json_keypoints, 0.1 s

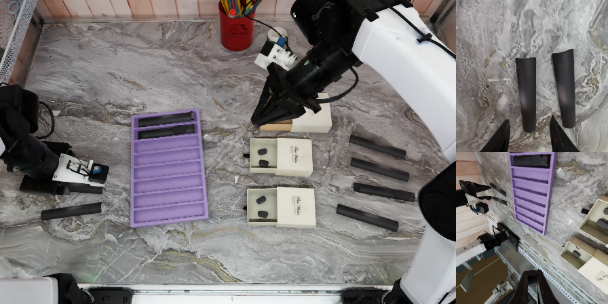R 310 -41 202, -26 65 -71, 9 -72 -69, 11. L 244 356 55, 0 0 -100, -100 9 0, 43. Camera 29 8 693, 40 1 -92, 0 -100 -1
{"right": {"points": [341.2, -119.6, 287.6, 308.3, -30.4, 212.8, 311.0, -52.3, 191.7]}, "left": {"points": [243.9, 356.2, 175.0, 212.5, 359.1, 55.0, 275.1, 353.2, 54.9]}}

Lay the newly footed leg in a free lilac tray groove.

{"right": {"points": [340.9, -120.2, 285.6, 308.7, -34.9, 207.0, 310.5, -49.3, 193.2]}, "left": {"points": [245.8, 358.3, 149.9, 213.1, 361.2, 30.2, 276.0, 355.4, 29.5]}}
